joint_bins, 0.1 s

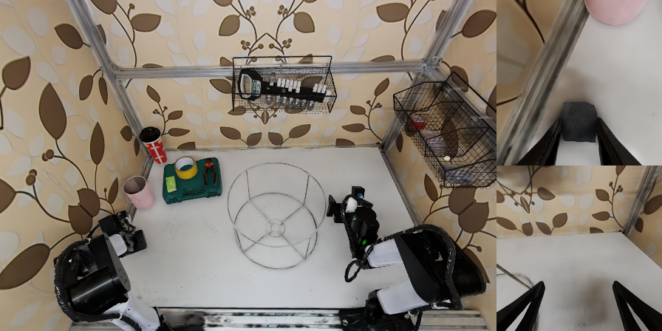R joints 3 86 13 60 11 4, 359 -314 116, 96 -13 -23, -14 -99 -4, 93. L joints 27 98 41 -6 4 10, 323 458 14, 47 15 -87, 30 -96 -1, 44. Camera -107 42 879, 66 -3 -75, -9 -100 -4

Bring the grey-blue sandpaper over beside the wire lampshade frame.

128 128 128 128 128 128 255 125 118 127 116 124 122 0
